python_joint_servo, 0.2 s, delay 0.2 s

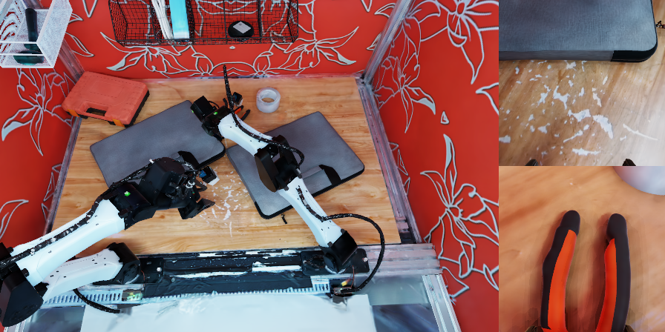R joints 40 157 140 -50 40 65, 523 -10 16, 64 -31 -71, -51 -85 -9, 49. L joints -45 58 39 -28 13 15, 174 67 135, 30 -63 -72, -91 -42 -1, 51. Camera -155 -31 916, 48 -3 -88, -5 -100 1
right.servo_j([0.697, 2.732, 2.445, -0.876, 0.702, 1.128])
right.gripper.move(0.049)
left.servo_j([-0.779, 1.013, 0.679, -0.484, 0.224, 0.257])
left.gripper.move(0.051)

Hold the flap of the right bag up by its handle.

right.servo_j([0.693, 2.444, 2.162, -0.815, 0.699, 1.160])
right.gripper.move(0.039)
left.gripper.move(0.050)
